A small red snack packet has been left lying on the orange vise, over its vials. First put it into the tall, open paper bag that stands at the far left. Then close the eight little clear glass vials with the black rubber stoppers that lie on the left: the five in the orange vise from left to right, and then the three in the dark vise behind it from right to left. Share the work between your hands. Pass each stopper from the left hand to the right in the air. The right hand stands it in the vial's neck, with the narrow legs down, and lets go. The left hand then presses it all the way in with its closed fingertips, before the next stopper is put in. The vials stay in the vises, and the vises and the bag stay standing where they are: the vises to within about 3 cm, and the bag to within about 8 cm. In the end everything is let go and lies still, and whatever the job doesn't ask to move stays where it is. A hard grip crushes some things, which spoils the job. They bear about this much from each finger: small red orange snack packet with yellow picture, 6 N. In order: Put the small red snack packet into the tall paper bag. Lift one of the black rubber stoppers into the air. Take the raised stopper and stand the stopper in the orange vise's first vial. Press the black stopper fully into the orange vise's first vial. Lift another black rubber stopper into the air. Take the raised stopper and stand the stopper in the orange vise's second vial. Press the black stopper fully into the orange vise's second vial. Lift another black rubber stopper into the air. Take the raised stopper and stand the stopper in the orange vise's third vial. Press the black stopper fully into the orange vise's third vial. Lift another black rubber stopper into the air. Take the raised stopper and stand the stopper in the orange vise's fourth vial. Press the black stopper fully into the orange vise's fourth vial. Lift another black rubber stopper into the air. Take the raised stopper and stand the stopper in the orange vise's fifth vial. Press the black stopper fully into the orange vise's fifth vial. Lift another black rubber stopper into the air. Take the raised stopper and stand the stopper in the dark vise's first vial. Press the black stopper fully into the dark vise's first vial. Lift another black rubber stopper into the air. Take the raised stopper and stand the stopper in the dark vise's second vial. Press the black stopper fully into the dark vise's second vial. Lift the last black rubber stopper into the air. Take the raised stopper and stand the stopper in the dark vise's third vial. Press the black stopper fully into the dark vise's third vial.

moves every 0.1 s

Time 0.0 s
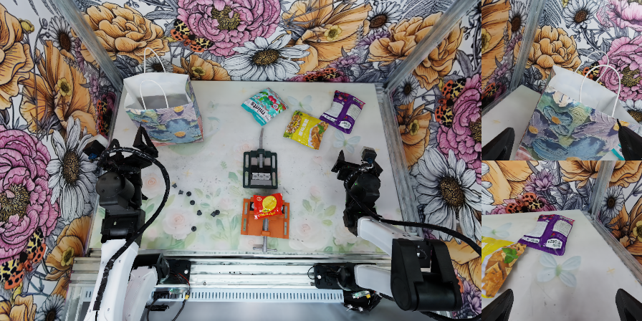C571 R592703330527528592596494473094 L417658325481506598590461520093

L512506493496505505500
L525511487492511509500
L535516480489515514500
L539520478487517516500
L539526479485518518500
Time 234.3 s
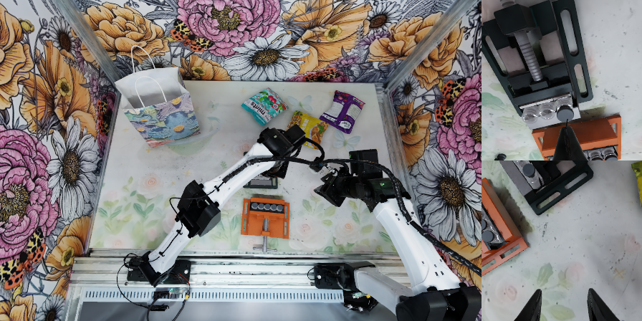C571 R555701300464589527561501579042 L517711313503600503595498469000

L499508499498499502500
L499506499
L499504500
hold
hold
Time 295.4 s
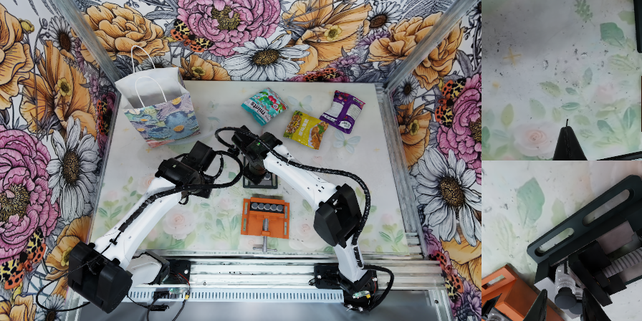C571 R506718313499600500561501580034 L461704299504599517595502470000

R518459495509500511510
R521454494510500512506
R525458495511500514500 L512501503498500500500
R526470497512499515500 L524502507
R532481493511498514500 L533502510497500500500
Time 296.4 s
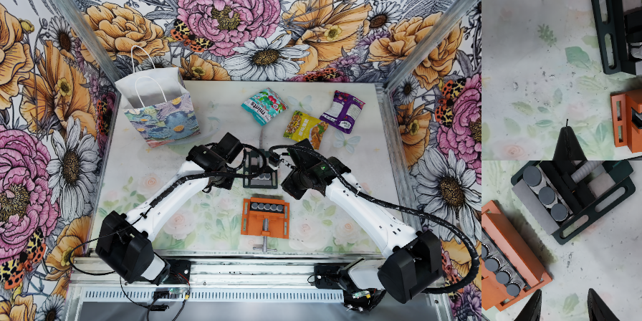C571 R533707302480597514564502577042 L478706305504599512595500468000

R519479499512496513500 L525503502496498501500
R521481498512495514500 L525502503496498502500
R529484492512496514500 L531502507495498502500
R521483496511496512500 L524503504496498502500
R505483501510495509500 L526504501495499502500
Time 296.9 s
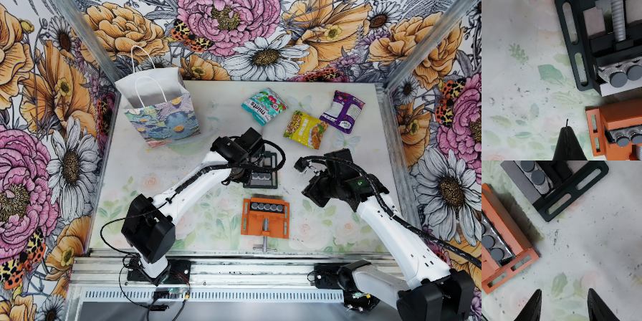C571 R546704299470593523565503576042 L490707309503600509595500468000

R493486505508494507500 L526503501495498502500
R491490504506495505500 L530503504495499502500
R493490503505496504500 L521504500495499502500
R494490503505497504500 L514508497495499503500
R494490503505498504500 L509510496495498503500
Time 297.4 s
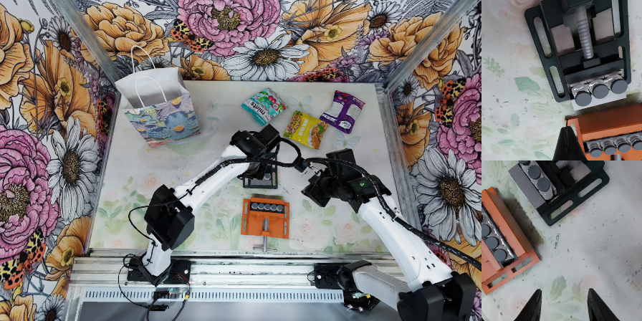C571 R545703300466591524562502578042 L501708311503600506595499468000

R495491503504498503500 L510510498496499503500
R497493502503499502500 L508511499496499503500
R498496501 L506509498496499503500
R499498501 L506508497497499502500
L506507497497500502500
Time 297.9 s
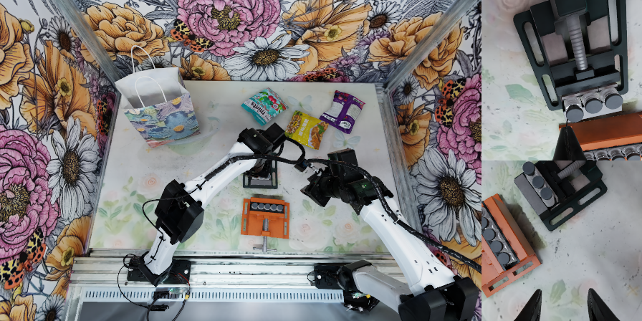C571 R544701300464590526561501579042 L504711313502600504595499470000

L506507497497500502500
L507507498497500502500
L504506496497499502500
L501505495497499502500
L499503494
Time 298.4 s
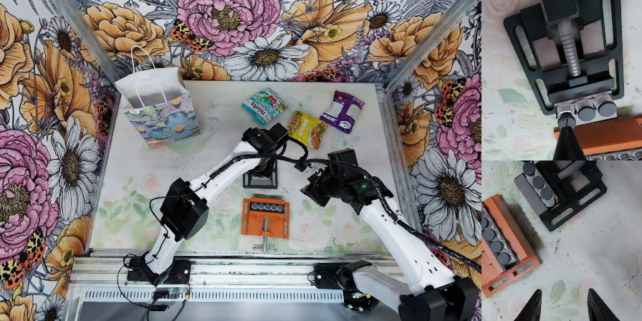C571 R544701300464589526561501579042 L506713314502600502595499470000

L499503495
L499503496
L499503496
L499502496
L500502497
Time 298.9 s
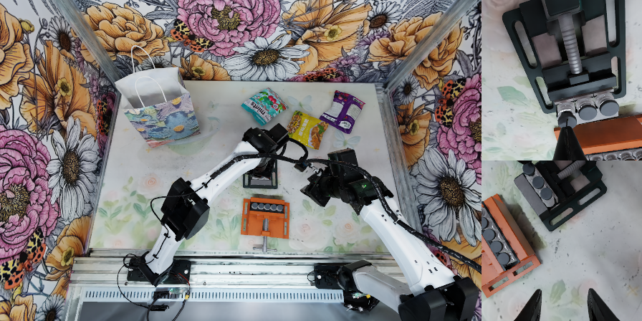C571 R544701300464589526561501579042 L506713313501600501595500470000

L500501498
hold
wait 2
L501502501
L501504501
L501505501500501501500
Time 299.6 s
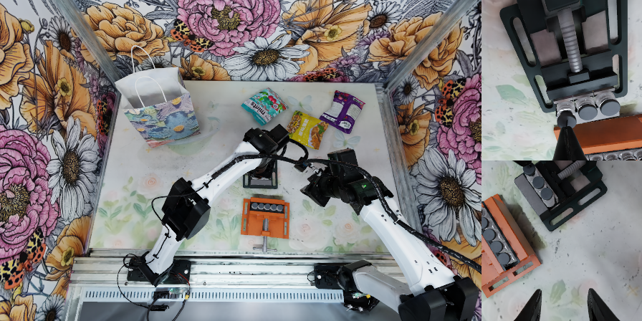C571 R544701300464589526561501579042 L506714312500600500595500470000

L501506501
L501506501
L501505501500500501500
L501506501
L501508502499500501500
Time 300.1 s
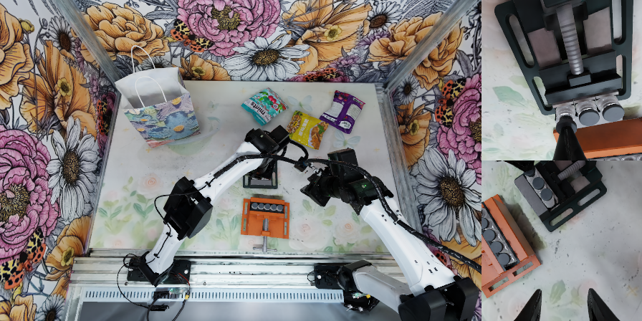C571 R544701300464589526561501579042 L506716312499600499595501470000

L501515502
L500521502
L501527501
L500526501
L499530500
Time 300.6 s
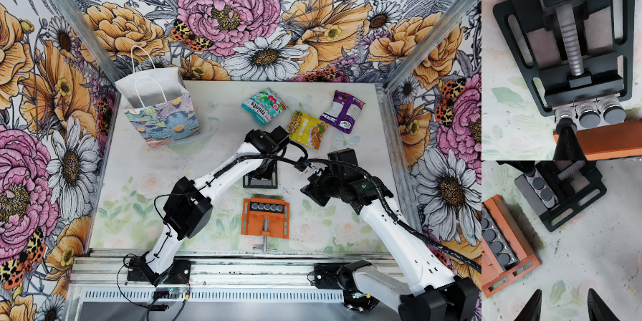C571 R544701300464589526561501579042 L506716312499600499595501470000

L499534500
L500536500
L500539500
L500538500
L500500500500500500500
